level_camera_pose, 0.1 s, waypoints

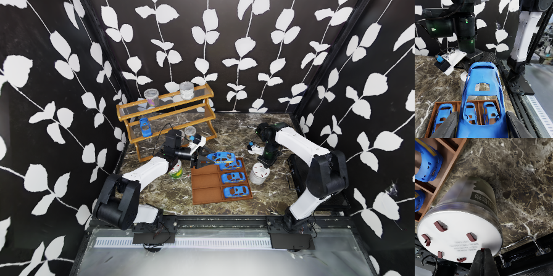R 302 756 406, 8 99 -13, 71 3 70, 2. L 26 640 385, 99 11 -10, -8 -16 -98, 50. Camera 873, 1 79 61, 100 -1 0
R575689352508599487571503570002 L506660346599511490492484402050

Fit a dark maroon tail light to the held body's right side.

R560680357461592506539510592000 L506660346599511490492484402007
